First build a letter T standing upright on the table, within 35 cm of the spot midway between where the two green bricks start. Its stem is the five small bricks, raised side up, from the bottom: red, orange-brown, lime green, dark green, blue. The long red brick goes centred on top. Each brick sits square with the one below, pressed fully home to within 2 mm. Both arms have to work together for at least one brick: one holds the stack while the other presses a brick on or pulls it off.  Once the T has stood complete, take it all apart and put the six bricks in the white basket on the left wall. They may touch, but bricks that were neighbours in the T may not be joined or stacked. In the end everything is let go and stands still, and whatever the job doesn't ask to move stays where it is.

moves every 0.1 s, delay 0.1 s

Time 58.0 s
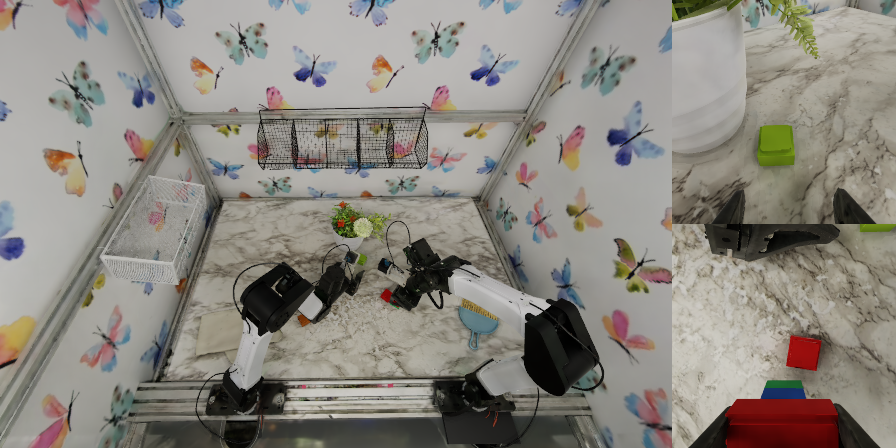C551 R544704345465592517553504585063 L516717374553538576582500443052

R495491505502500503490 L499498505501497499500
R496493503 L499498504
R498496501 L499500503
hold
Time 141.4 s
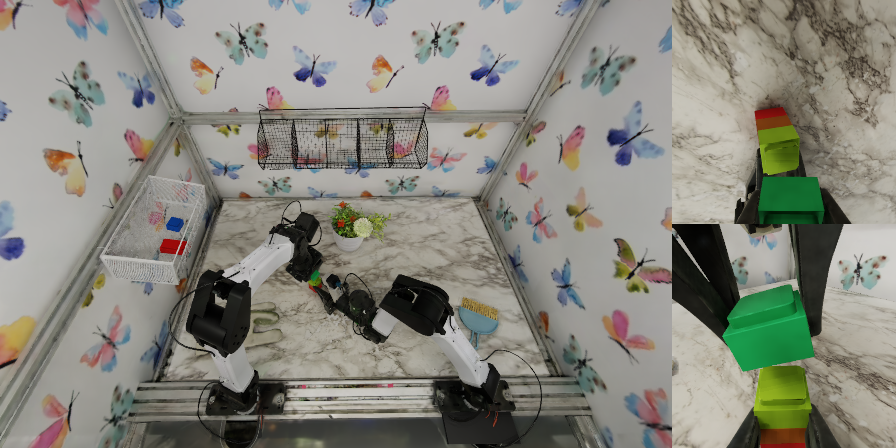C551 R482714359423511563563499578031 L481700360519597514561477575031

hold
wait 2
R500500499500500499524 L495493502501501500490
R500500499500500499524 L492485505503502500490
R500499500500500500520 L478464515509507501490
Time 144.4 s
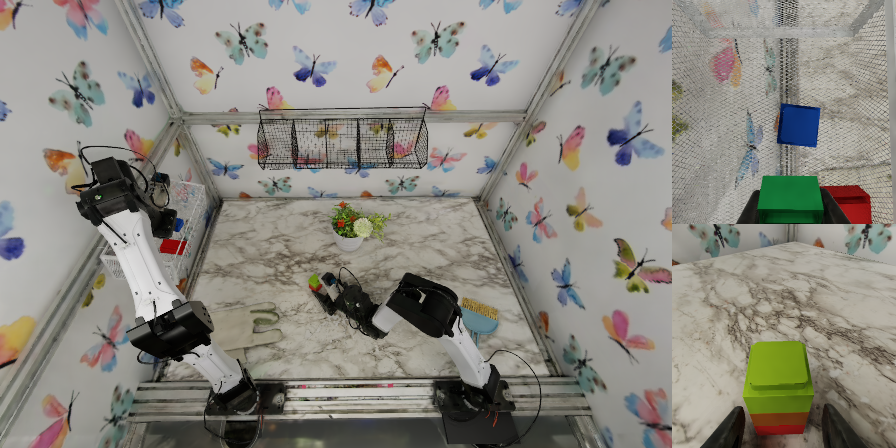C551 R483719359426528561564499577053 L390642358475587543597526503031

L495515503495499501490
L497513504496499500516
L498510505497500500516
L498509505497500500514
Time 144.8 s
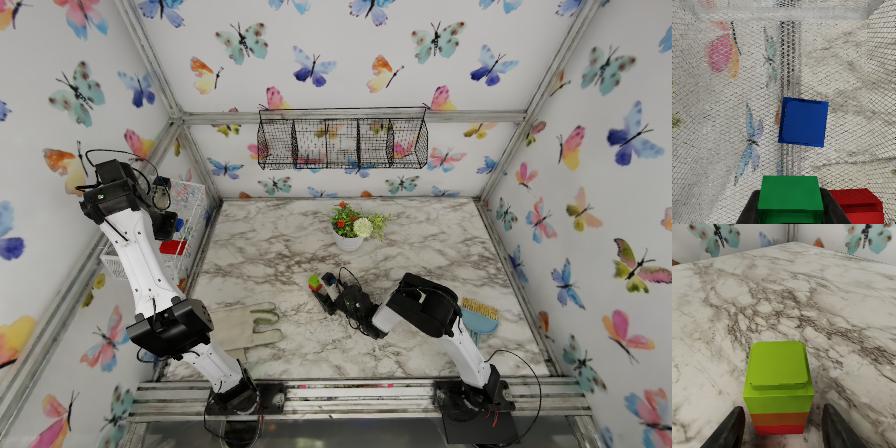C551 R483719359426528561564499577053 L389644357474588540596526503039

L498508505
L498508505
L498506504
L499503502
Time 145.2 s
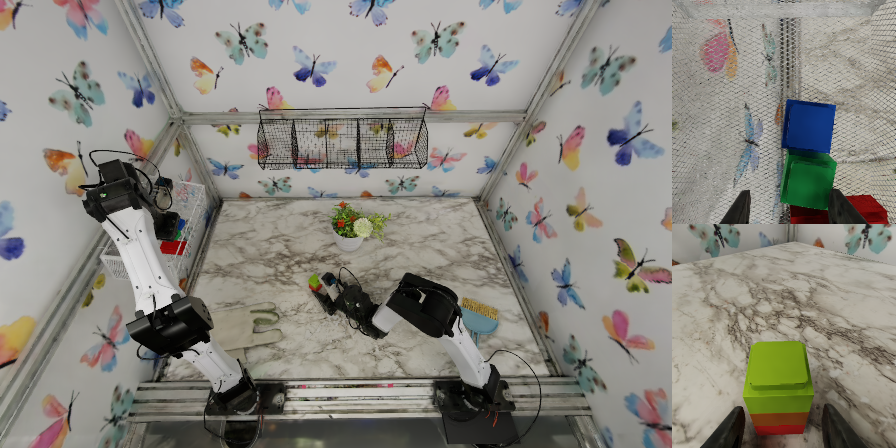C551 R483719359426528561564499577053 L388646358475589538596526502046

hold
hold
hold
hold
R500500500500500500460 L502493500503500500500
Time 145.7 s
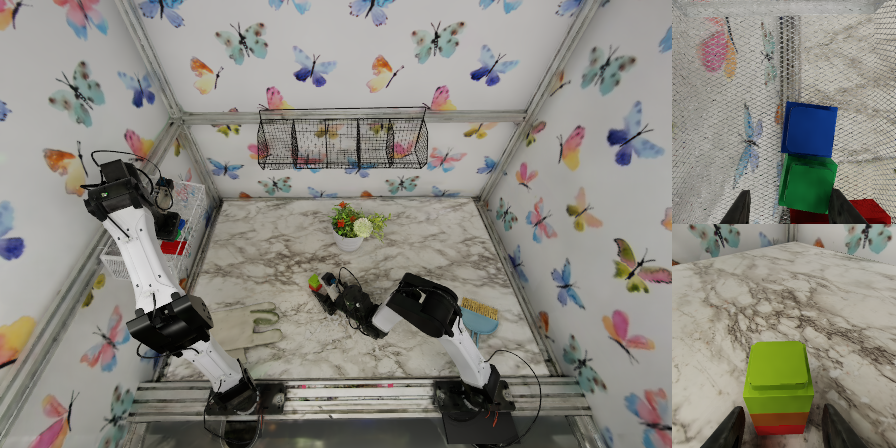C551 R483719359426528561564499577053 L388646359475589537596527502046

R500500500500500500460 L504487500506501500500
R500500500500500500466 L508469500513503500500
R500500500500500500470 L513452500520505501500
R500501500500500500470 L523434500529508499500
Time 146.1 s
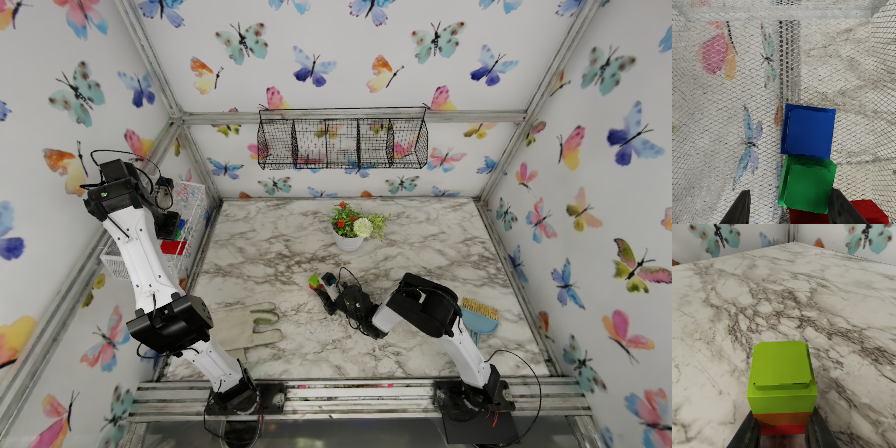C551 R483719359426528561563499577031 L389645359475588540596526502046

R500501500500500500470 L530423498534509498500
L549434498531507491500
L564450500527506484500
L578480506516502475515
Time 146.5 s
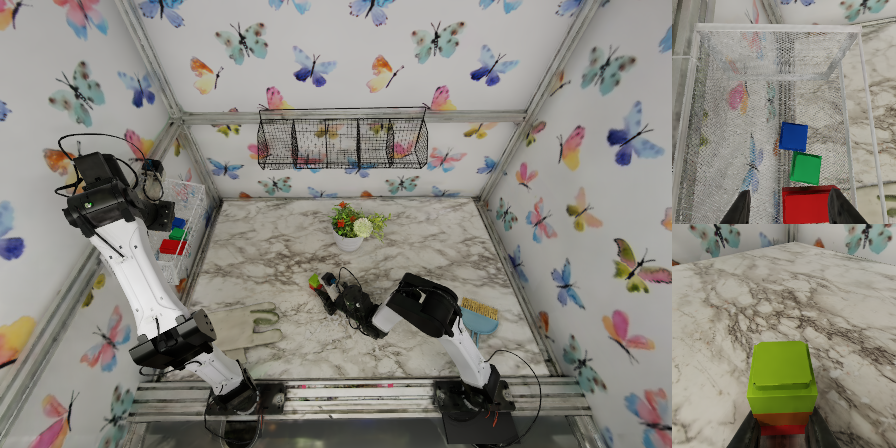C551 R483719359426528561563499577031 L397627358479575563597524504046

L584502510507499468515
L576526520495492464508
L565543526487487462500
L558557528479482464500
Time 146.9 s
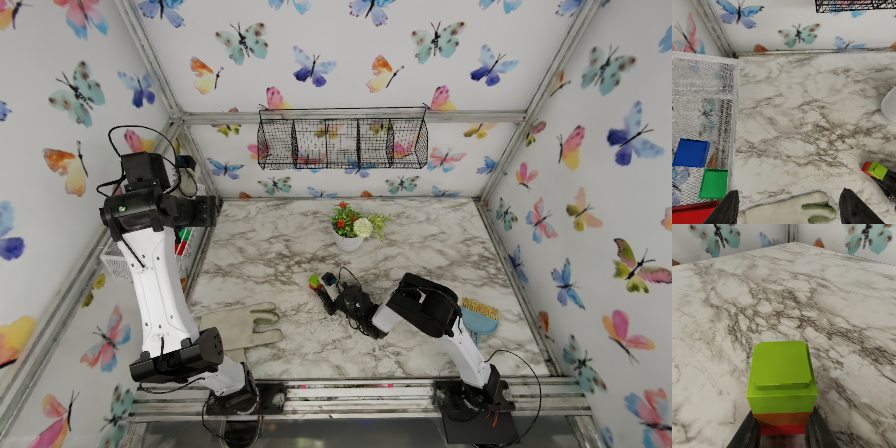C551 R483719359426528561563499577031 L423629362501575566600497502060

L556567528473479466500
L558569522470476471500
L560568514468475475500
L561567503467473480500
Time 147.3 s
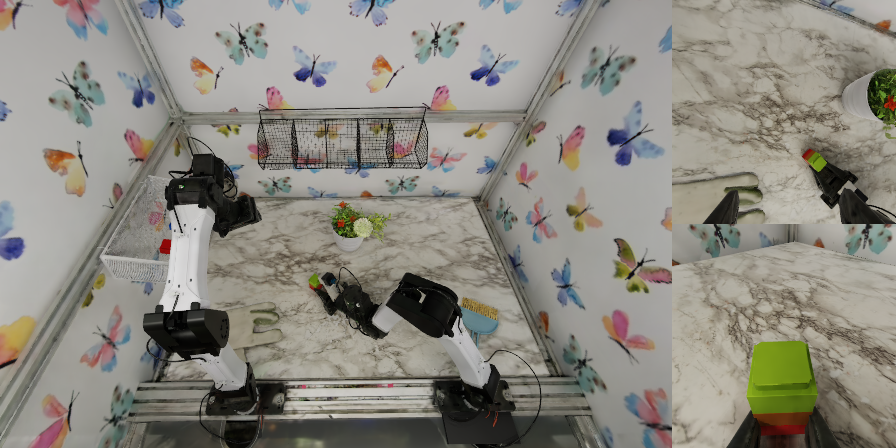C551 R483719359426528561563499577031 L445654372519590538592469526060

L561567495466472485500
L560567485465471490500
L560567479464470495500
L554567473466471500500
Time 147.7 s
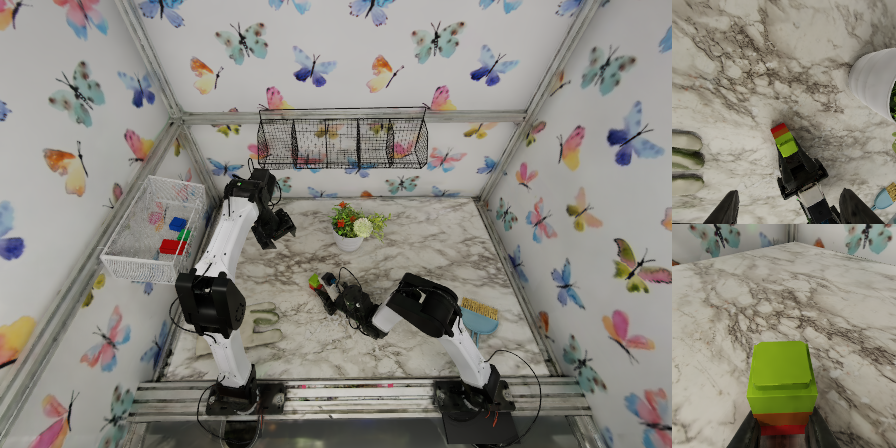C551 R483719359426528561563499577031 L464674371523596513581474552060

L549567470467472503500
L533565474475477503500
L521563481482481503500
L509553489490487501500
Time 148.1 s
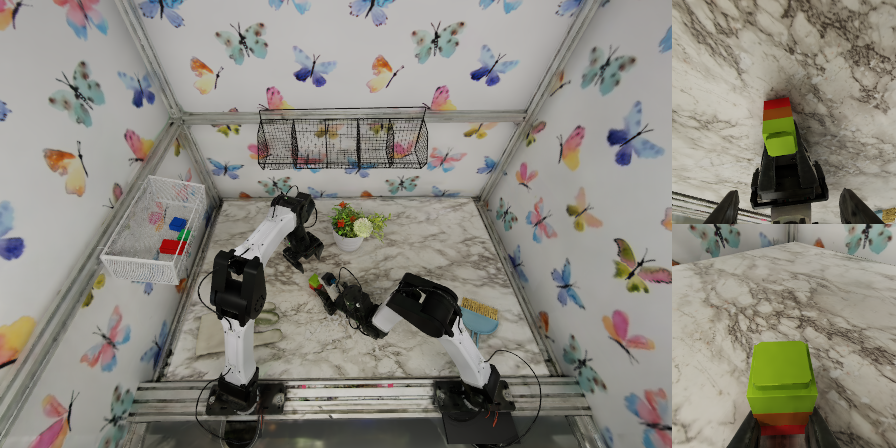C551 R483719359426528561563499577031 L479696363519597488570495571060

L504545497495491500500
L503531500498494499500
L503521500499496498500
L502511499498497498500
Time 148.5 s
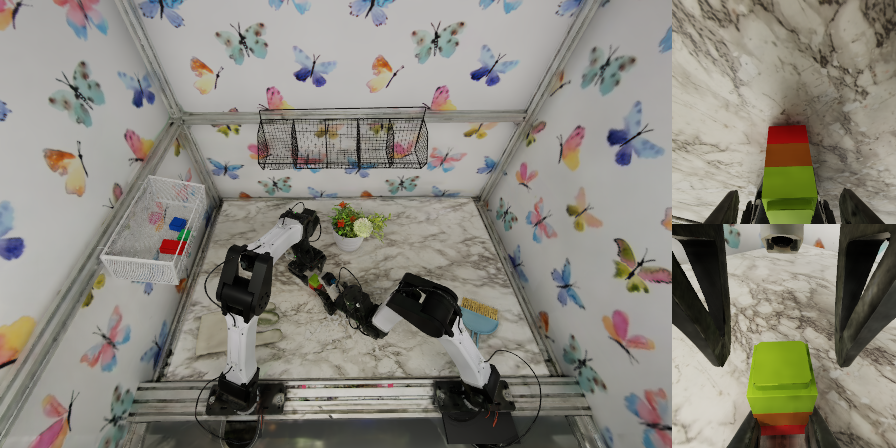C551 R483719359426528561563499577031 L481710362519597485564499577060

L501506496497498499500
L500503494496498500500
L500503492495498500500
L499503491495498500500
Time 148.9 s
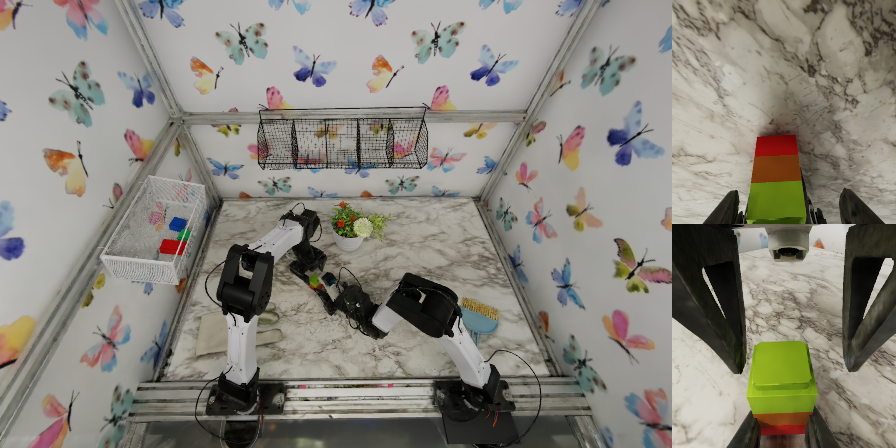C551 R483719359426528561563499577031 L481712364520597487564497577060

L499503491495498500500
L499502491495499500500
L499502492496499500500
L498501493497499500500
